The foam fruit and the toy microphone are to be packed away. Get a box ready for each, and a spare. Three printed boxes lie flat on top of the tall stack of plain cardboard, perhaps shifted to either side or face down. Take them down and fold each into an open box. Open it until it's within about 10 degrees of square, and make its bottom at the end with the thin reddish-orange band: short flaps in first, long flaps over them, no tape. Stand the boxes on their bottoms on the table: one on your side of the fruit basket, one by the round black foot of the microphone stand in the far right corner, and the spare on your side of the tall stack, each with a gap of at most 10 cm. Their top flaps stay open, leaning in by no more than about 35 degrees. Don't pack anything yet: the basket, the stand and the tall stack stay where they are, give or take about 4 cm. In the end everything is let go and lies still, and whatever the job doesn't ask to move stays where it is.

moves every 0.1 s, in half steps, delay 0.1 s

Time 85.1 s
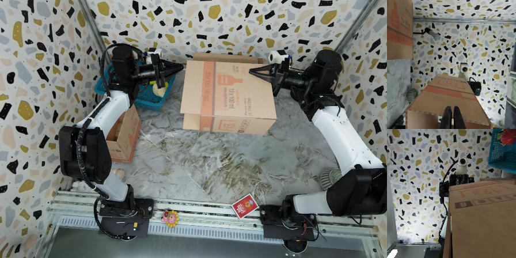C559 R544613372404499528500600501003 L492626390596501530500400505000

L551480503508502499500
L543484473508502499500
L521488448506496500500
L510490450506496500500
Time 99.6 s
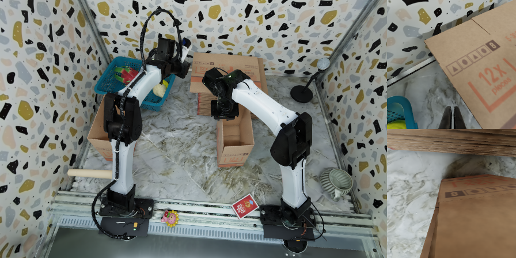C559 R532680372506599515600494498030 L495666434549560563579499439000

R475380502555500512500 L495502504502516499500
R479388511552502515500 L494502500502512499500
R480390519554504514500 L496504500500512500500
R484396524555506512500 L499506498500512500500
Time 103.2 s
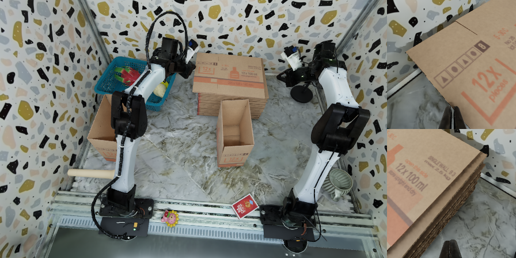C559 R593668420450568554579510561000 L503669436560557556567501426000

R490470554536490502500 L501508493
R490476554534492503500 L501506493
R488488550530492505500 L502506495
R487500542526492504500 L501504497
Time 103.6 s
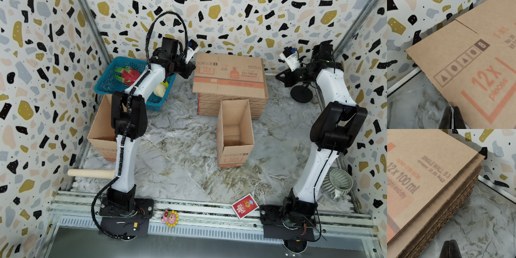C559 R594669422450567556578507562000 L503669436560558555567500426000

R485500537524492505500 L503502497
R486494534524492505500 L501502497
R486486534526492504500
R486486534526492504500
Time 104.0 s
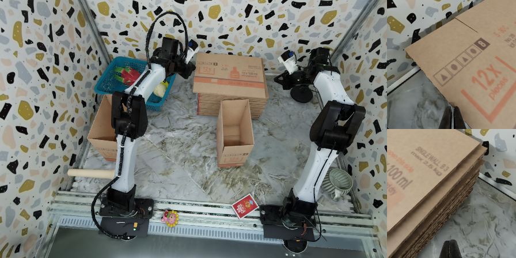C559 R594674423450567556578507562000 L503670436560559554568499426000

R486488534524492505500
R484482535524492505500
R486476534526492504500
R485474532524492505500
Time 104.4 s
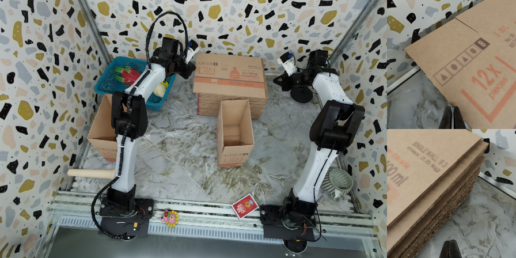C559 R594676424450566556578507562000 L503670436560559554567499426000

R484474530524492505500
R484470530524492505500
R484470530524492505500
R487472527521492504500
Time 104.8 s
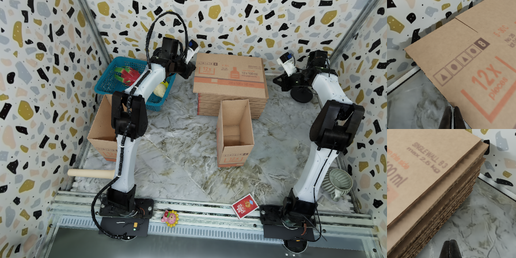C559 R593676424449565557578506563000 L503670436560559554567499426000

R490476524519494503500
R498484520513498501500
R502488514511500500500
R502492510
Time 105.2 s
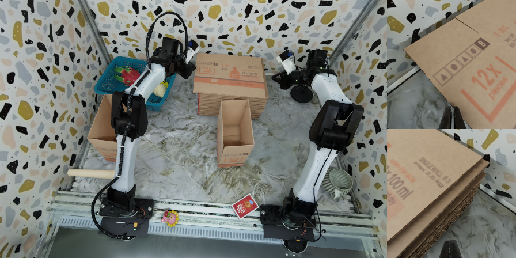C559 R592674427446560560576503565000 L503670436560559554567499426000

R502496504
hold
hold
hold
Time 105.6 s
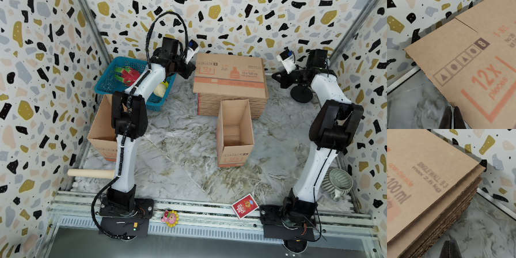C559 R592673428446558561576501565000 L503670436560559554567499426000

hold
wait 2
R501504502 L503504501502496506500
R499512503 L503508503504492509500
R498518505 L513506499504494509500
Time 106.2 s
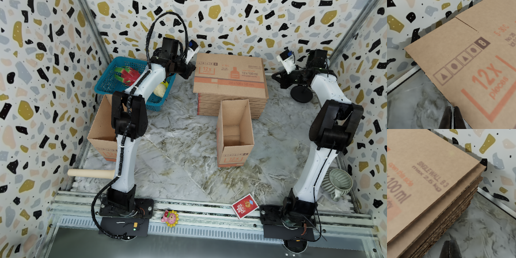C559 R592673428446558561576502565000 L503670436559559554568500426000

R496522506 L518500497505498507500
R499516507 L524492494
R501514508 L522490495505502502500
R505510507 L520490496
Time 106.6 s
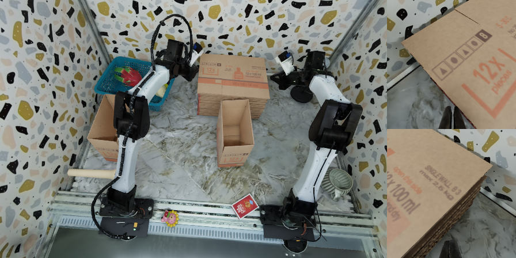C559 R591675428446558561576502566000 L507672434558561554567501426000

R505510507 L511486500
R504510505 L509488501
R504512505 L513486499504500500500
R504510505 L518486497
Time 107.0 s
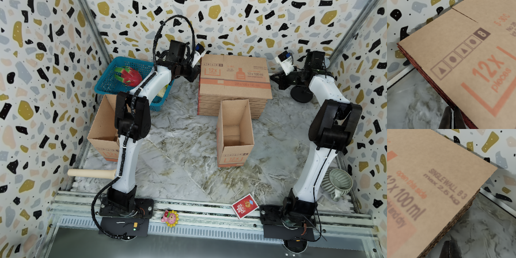C559 R591675428446558561576502566000 L508672433558561553567502425000

R505506502 L524484494504504500500
R503502501 L528484490504504500500
L528484490504506498500
L528484490504506498500
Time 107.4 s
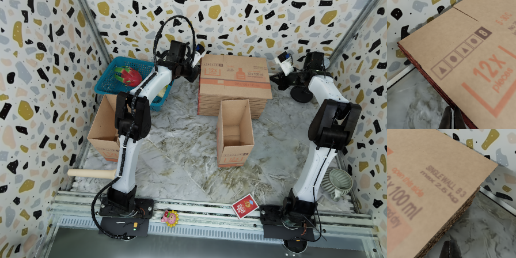C559 R591677428446559561576502565000 L508673433557562554567502426000

L528484490504506498500
L528484490504506498500
L528484490503506497500
L528484490503506497500
L527484491503506497500
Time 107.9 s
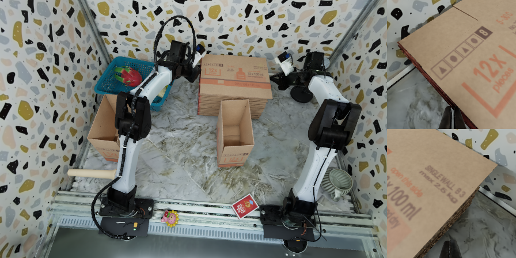C559 R591677428447559561576501565000 L509673433557562554567503426000

L523484493503506497500
L514484496503504497500
L504486500
R497496499 L501490502
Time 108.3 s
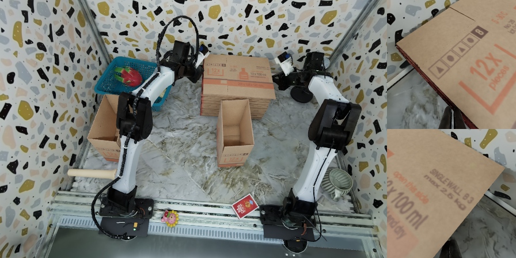C559 R591677429447559561576501565000 L512672432558562553566503425000

R497496499 L499492503
R497494499 L499494503
R497496499 L499494503
R496496500 L496496502
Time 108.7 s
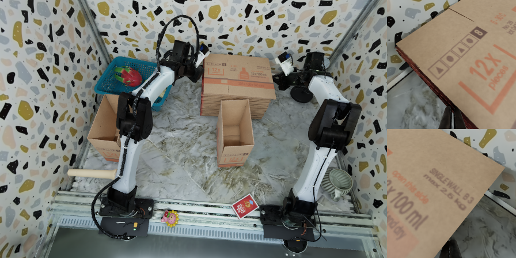C559 R592677429448559561577501564000 L512671432559561553565503424000

R496496500 L496498502
R495496498 L494500502
R496496500 L496500502
R496496500 L496500502
R496496500 L496500502
R496496500 L496500502
R496496500 L496500502
R496496500 L496500502
R496496500 L496500502
R497496499 L491500504
R497496499 L487500505
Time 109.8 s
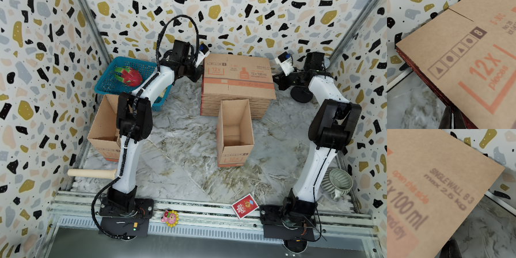C559 R592677428447559561576501565000 L512671432559561553565503424000

L482498508
L478498509
L480496510
L484492509
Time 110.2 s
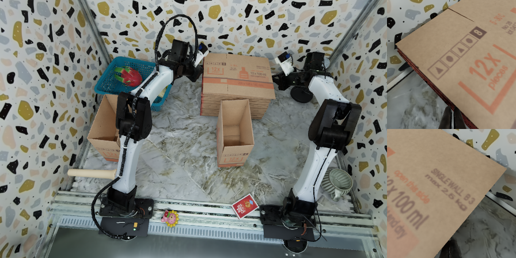C559 R591677428446558561576502565000 L512670432561560552564501424000

R503500503 L486494508
R503500503 L486494508
R503498503 L483500507
R503498503 L485502506
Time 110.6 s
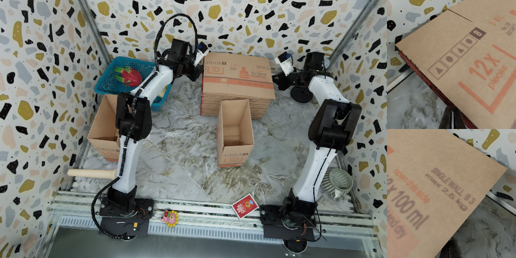C559 R591677428446558560576502565000 L512669432561559552564501423000

R503498503 L485500506
R503498503 L485502506
R503500503 L487500505
R503500503 L488500507
R503500501 L490502506
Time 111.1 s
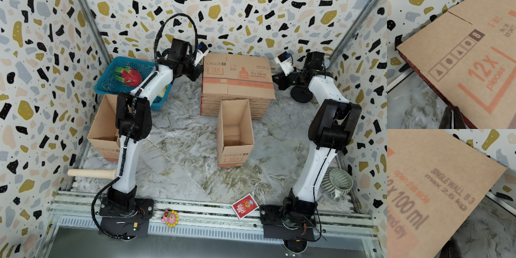C559 R591676428446558561576502565000 L512669432561560552564502423000

R505502502 L490506506
R507502501 L489510505
R507502501 L489510505
R507502501 L493510503
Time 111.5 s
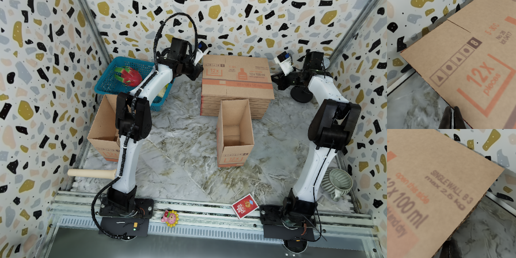C559 R590676428446559561576502566000 L511668432561560553564503423000

R506500500 L496508502
R504500500 L500508500
R504500500 L502506499
R504500500 L502506499
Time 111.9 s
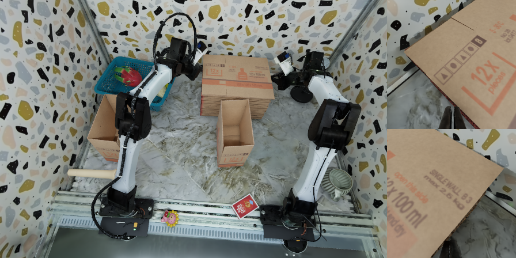C559 R591677428446559561576502565000 L510669433560560553565503424000

L502506499
L502506499
L502506499
L502506499
L502506499
L502506499
L502506499
R511500495 L507508497502500504500
R521500493 L516508496502498506500
R521500493 L514506496502498506500
R524502490 L515506494
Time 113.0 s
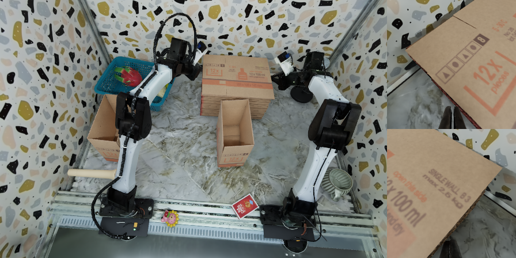C559 R592677428447559561576501565000 L510669433558561554566504425000

R521502489 L517504493
R518502486 L514504492501502502500
R512500486 L510504494
R504500490497496503500 L514502492
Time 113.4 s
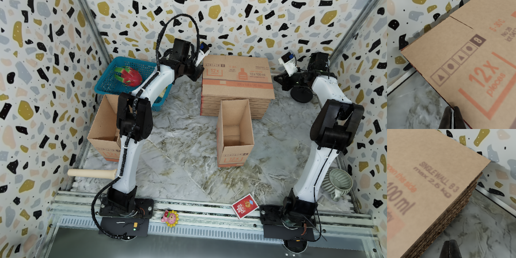C559 R595677428448559562577500564000 L512669432557561555566506425000

R498500490497494503500 L520502490
R494498492498494505500 L524502486500504500500
R495498493498496505500 L522502486
R495500493498496505500 L516502491
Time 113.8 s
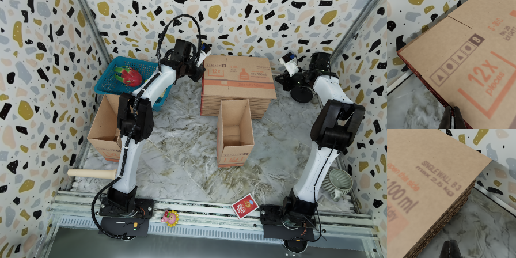C559 R596677427449560562577500564000 L513669431557561554565506424000

R498502494 L508502494
L507502495
L507502495
L507502495
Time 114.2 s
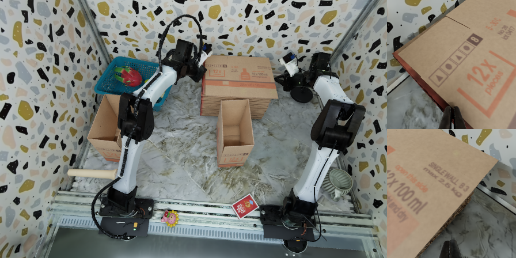C559 R596676427447559560576501565000 L514669431558561554565506424000

L505502496
L505502496
L503500497
hold
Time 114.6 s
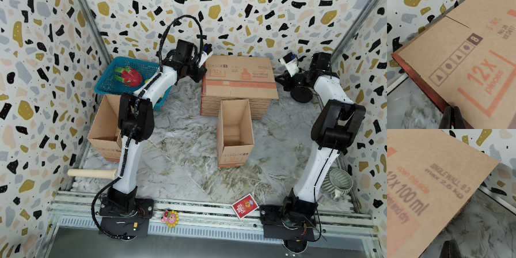C559 R596676427446559560575502566000 L515670431558561554564506424000

hold
hold
hold
hold
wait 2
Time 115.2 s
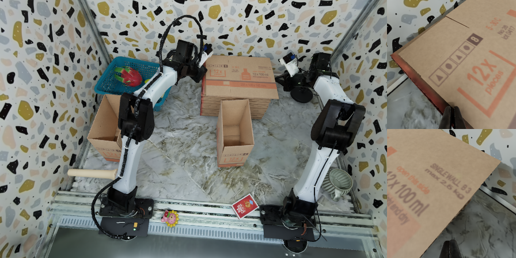C559 R596677427446559560575502566000 L515670431558561554564506424000

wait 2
R485498500500494500500 L498510496495490493500
R467498499500490500500 L498520496494480485500
R462500498500490500500 L501520497493480488500
R460500497500492500500 L504518498492486492500
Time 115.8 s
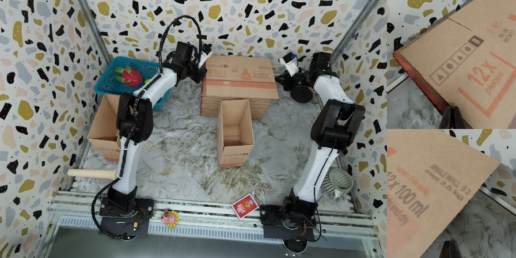C559 R596676427446559560575501566000 L515670430559558557568503426000

R462494496500490500500 L507520501493492499500
R464488496498490501500 L508520499494496500500
R462478496498484501500 L511520500
R458468498499480503500 L511520500496502502500
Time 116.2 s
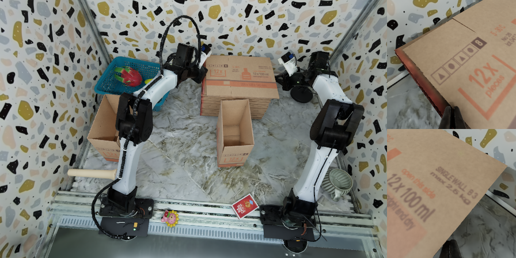C559 R594675427445559559574501568000 L515670430558557558571500430000

R458462494494478511500 L513520499496504502500
R458460487487476521500 L513520499496506502500
R458458483481486532500 L513516499490500491500
R458456476476494540500 L513512499483494481500
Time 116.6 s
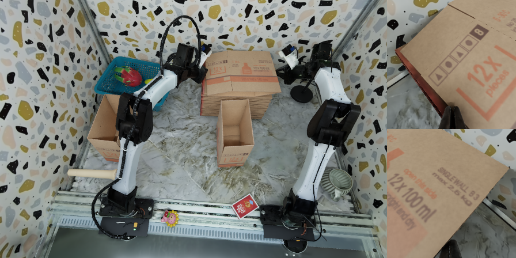C559 R593668430441558556569501572000 L515670430557557559571500430000

R456456473470504543500 L510508498479486470500
R457450479468512544500 L506506500476482462500
R450450484468516544500 L501504497475480461500
R443450487468516542500 L493500499473478461500
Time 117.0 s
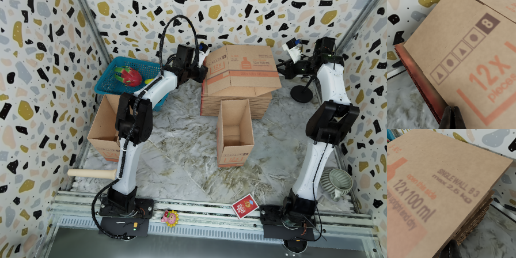C559 R590662429434553553570520568000 L516670430560554559576486436000

R428444489472516536500 L490498498474480463500
R420434490477514529500 L488498498475482467500
R418432491487510521500 L490496498480486474500
R428430489495506513500 L490496498485490480500
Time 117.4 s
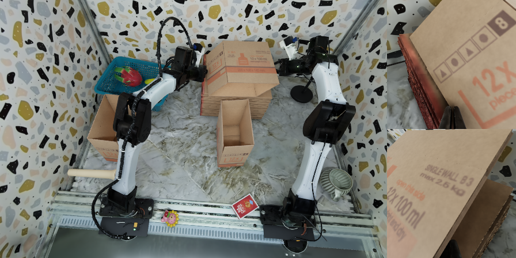C559 R582660429430551550571542557000 L516669430563550560578467447000

R446430490503504507500 L490496498488494486500
R459438491506504504500 L489496500492496490500
R466444492507504501500 L489496500495498493500
R468450492508504499500 L489496500496498495500
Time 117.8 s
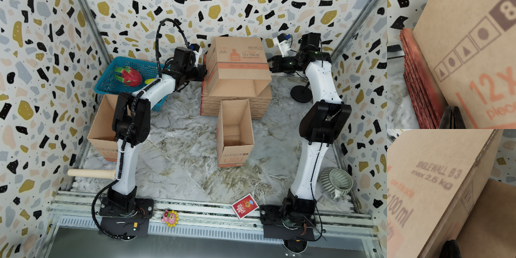C559 R574657429428549549569548554000 L516669430564549560577458452000

R468454492508504499500 L489494500
R476458490507502497500 L490494502
R476458490507502497500 L490496502
R477460492507502497500 L490494502
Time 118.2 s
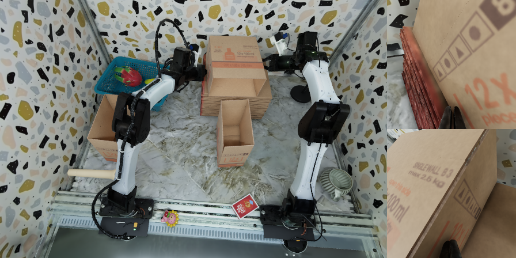C559 R571656429428549549569548554000 L516669429565548559576456452000

R475460491509502496500 L492494501
R479458491509502496500 L493496503
R485460491509502496500 L495496504
R490460491510504498500 L497496503
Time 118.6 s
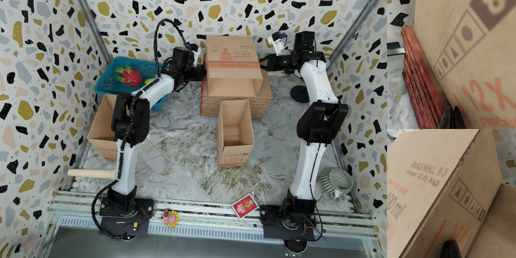C559 R569656429428549549569548554000 L515669429565549558576456453000

R494460490510504498500 L497496503
R494460490509504496500 L497496503
R494458492509502496500 L497496503
R492462492509502496500 L497496503
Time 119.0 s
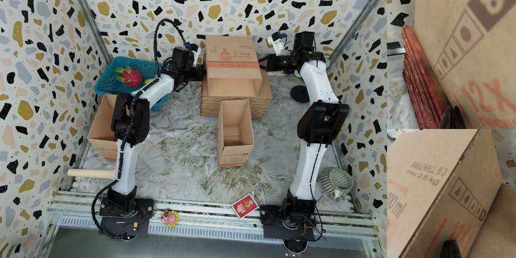C559 R568655429428549550570548554000 L515669429565549558576456453000

R496476495506500498500 L499496503
R497492499 L501496502
R501506502 L501496502
R501512502 L501496502
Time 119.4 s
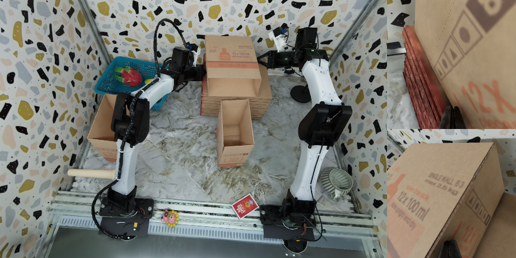C559 R567649428429547552570544556000 L515669429565549559576456453000

R501510502 L501496502
R501510502 L501496502
R501510502 L501496502
R501510502 L501496502
R501508502 L501496502
R502508504 L501496502
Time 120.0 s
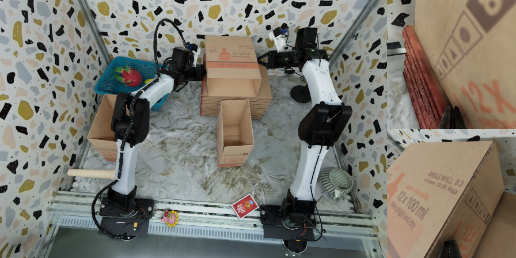C559 R567650428429548552570545555000 L515669429565549559576456453000

R502508504 L501496502
R502512504 L501496502
R501514502 L501496502
R501510502 L501496502
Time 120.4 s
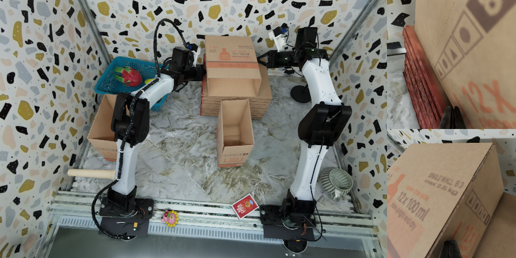C559 R567649428429548552570545555000 L515669429565549559576456453000

R500506500 L501496502
R500504500 L501496502
L501496502
L501496502
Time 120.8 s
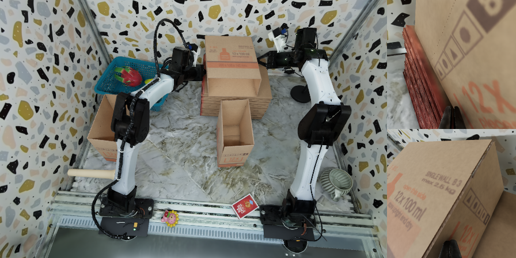C559 R567650428429548551570545555000 L515669429565549559576456453000

R528498495 L477478501501494493500
R559494491 L454460500503488486500
R562482467496504510514 L442446490502482480514
R562468446494506522508 L445432482506480474506
R534456421492508532515 L475428467510478468506
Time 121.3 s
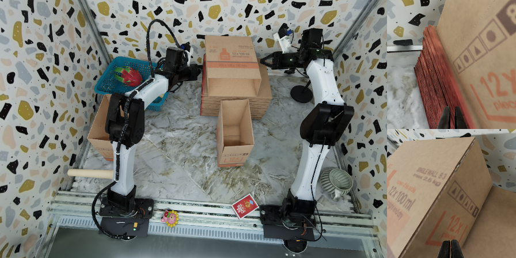C559 R574653427429549551571548552007 L507668428561549563578452461005

R505418409498508536508 L500434452513478464500
R494392418506508534506 L512446456512478467500
R491384421510508535511 L519448453511478465508
R492398419505510539511 L521446452513476464508
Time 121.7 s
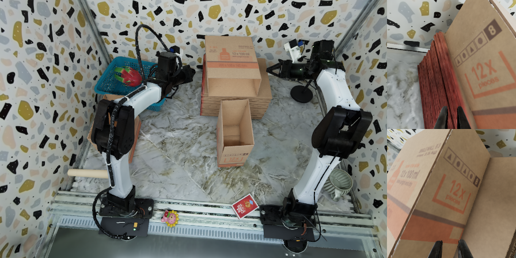C559 R578652416427545551567562542018 L502662422558542570577444470007

R501424426500510537506 L515450453511476465505
R503426425498510538511 L513444453513474464508
R503422423499510539511 L510442452515472463508
R500426422498510536506 L509450453514474466500
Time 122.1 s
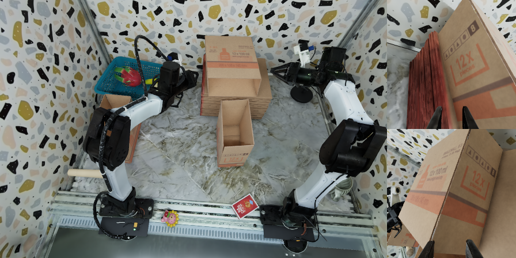C559 R578643403423533555557575534036 L504658412553532579571433479020

R500422418498510538511 L508450451511474465508
R500420418498510538511 L505450450511472463508
R500432422498510536506 L503456451510474466500
R501432419498510536511 L504458448511472465507
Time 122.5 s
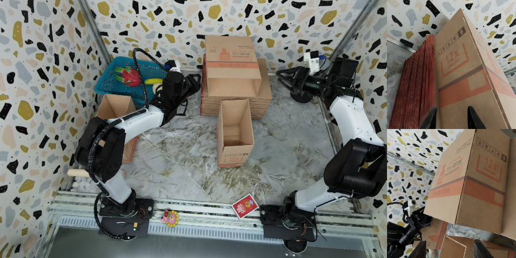C559 R579637393423524559546584527049 L505653404547524585565426485029

R500434418496510536511 L503460449511470463507
R502438421495510535506 L502466454508472466500
R500448448498506522500 L511468459508470462507
R499462472503502512500 L518468464508464458507
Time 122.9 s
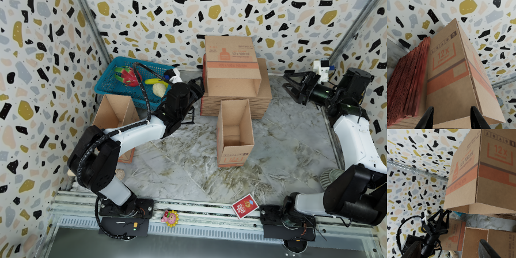C559 R579630380424512564531593519060 L507648395537515592555417491037

R499480487502500506500 L537480474508460456510
R501490491 L548492486505458455506
R503490492 L557502502505456455509
R503490492 L556500509505456455506
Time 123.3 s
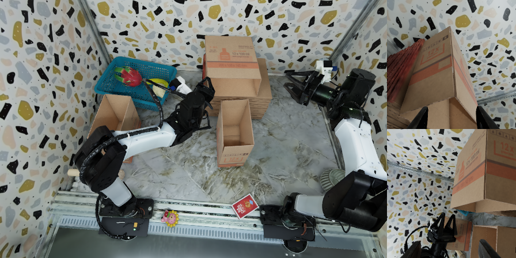C559 R579627379424510564528594518060 L514645389523506597539408497048

R501492493 L537496506504466464500
R499494492 L528496506506470467506
R497494493 L528500506505474470506
R498494496 L535508507504476472500
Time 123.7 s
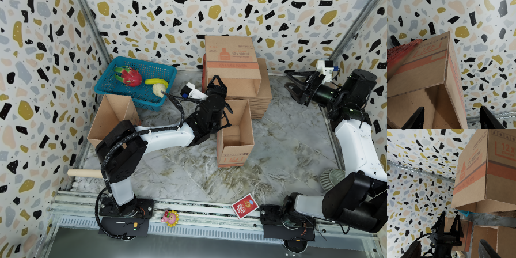C559 R580627378424509564527594519060 L521644389509502600525403500055

L536516502500482480500
L529518503499486483500
L520518511499488487500
L518522516499490487500
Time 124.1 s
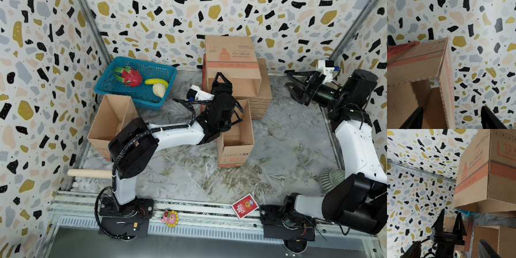C559 R579626377424509564528594520060 L524641391496499600511401499058

L518530518497490493500
L519532520497492493500
L519532520496492495500
L517532515
